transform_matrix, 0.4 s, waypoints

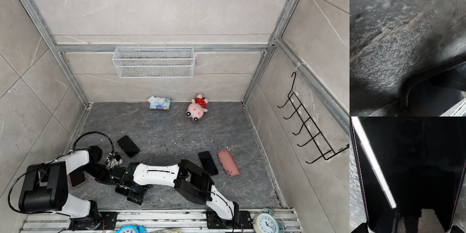R 115 100 25, 0 0 -100, 95 -32 0, 72. L 165 238 18, -18 -51 -84, -27 -80 54, 1. Camera -117 -57 888, 64 -1 -77, -1 -100 0
right matrix: 0.322 0.947 -0.001 0.115 0.947 -0.322 0.002 0.100 0.001 -0.002 -1.000 0.025; gripper: 0.072
left matrix: 0.947 -0.269 -0.178 0.165 -0.323 -0.797 -0.510 0.238 -0.004 0.540 -0.842 0.018; gripper: 0.001

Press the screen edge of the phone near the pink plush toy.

right matrix: 0.322 0.947 -0.008 0.113 0.946 -0.322 -0.027 0.095 -0.028 0.001 -1.000 0.018
left matrix: 0.952 -0.251 -0.177 0.164 -0.307 -0.804 -0.509 0.241 -0.015 0.539 -0.842 0.025; gripper: 0.013
